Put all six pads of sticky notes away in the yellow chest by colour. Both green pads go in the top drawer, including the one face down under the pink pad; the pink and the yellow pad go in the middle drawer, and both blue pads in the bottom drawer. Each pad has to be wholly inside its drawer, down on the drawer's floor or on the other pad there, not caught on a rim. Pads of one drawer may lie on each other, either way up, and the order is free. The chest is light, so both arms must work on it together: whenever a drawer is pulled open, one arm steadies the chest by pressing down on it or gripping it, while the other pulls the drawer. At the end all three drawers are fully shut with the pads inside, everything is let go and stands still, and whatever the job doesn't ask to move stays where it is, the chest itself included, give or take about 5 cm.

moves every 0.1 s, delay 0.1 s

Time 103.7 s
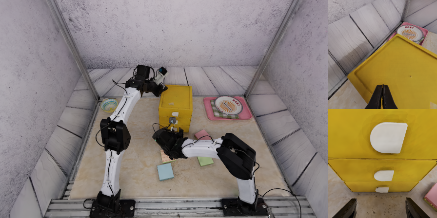C548 R509682380514539591599497486066 L500648425570552549558499419000

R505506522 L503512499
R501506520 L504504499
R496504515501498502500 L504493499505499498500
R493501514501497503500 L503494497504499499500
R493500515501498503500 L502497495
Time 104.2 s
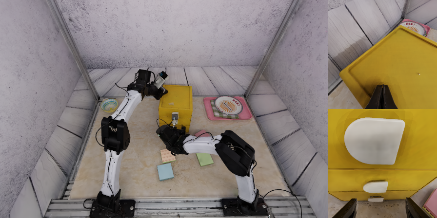C548 R512684387516539590599495484066 L501655425571551549558499418000

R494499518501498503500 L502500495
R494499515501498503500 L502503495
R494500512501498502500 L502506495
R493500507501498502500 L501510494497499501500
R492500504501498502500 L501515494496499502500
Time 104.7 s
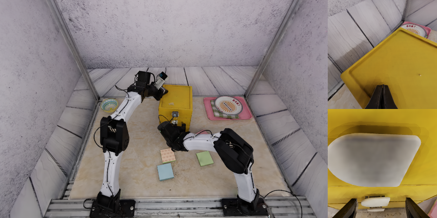C548 R513684392516540590599496484066 L501655426571548551557502418000

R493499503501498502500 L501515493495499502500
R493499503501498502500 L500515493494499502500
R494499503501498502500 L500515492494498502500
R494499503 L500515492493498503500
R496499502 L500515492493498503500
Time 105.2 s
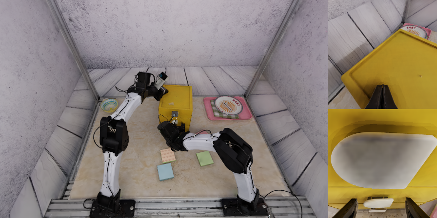C548 R512684392514540591599496486066 L502655426572546552557503418000

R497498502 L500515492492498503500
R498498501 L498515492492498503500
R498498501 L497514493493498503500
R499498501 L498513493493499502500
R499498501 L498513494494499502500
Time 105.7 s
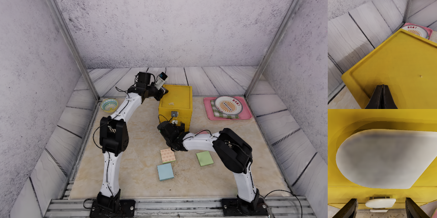C548 R511685392514540591599496486066 L501655426571547553558504419000

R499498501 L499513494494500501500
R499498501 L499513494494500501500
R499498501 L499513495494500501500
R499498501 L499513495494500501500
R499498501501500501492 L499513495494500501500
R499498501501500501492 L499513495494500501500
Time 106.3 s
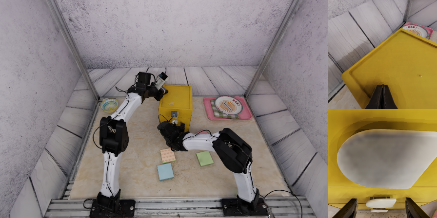C548 R511684392514539591599497487063 L501655426570547553559503419000

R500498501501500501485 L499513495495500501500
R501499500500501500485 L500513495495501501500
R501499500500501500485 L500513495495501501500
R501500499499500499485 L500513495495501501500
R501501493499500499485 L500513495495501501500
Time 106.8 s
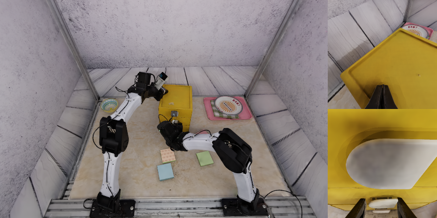C548 R511684393514538591599498486037 L501655426570547553559503419000

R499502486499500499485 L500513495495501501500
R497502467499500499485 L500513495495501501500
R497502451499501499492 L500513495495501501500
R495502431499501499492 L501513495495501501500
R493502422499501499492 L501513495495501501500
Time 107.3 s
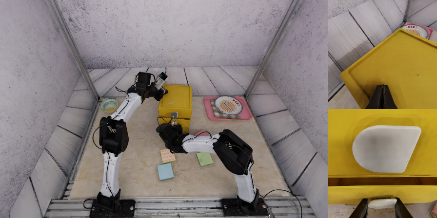C548 R509684384514538591599498485035 L501655426570547553559503419000

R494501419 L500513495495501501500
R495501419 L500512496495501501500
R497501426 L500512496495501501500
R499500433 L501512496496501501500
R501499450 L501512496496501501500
